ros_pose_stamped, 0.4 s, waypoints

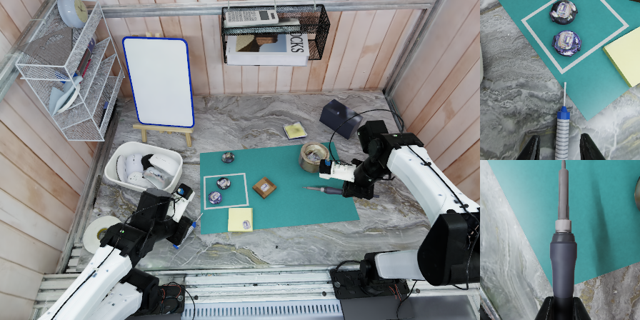R 229 -272 122, 7 19 -98, 93 -38 0, 15. L 192 199 89, 49 -33 -81, -58 -81 -2, 33. Camera -141 43 871, 56 -2 -83, -7 -100 -2
right_pose: {position: {x: 0.2288, y: -0.2722, z: 0.1222}, orientation: {x: -0.826, y: -0.555, z: -0.084, w: 0.059}}
right_gripper: {position: 0.0147}
left_pose: {position: {x: 0.1925, y: 0.1995, z: 0.0889}, orientation: {x: 0.905, y: -0.293, z: 0.298, w: 0.084}}
left_gripper: {position: 0.0335}

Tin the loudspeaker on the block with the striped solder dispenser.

right_pose: {position: {x: 0.2287, y: -0.2721, z: 0.1223}, orientation: {x: -0.826, y: -0.555, z: -0.084, w: 0.059}}
right_gripper: {position: 0.0002}
left_pose: {position: {x: 0.1661, y: 0.2194, z: 0.0565}, orientation: {x: 0.902, y: -0.314, z: 0.280, w: 0.094}}
left_gripper: {position: 0.0348}
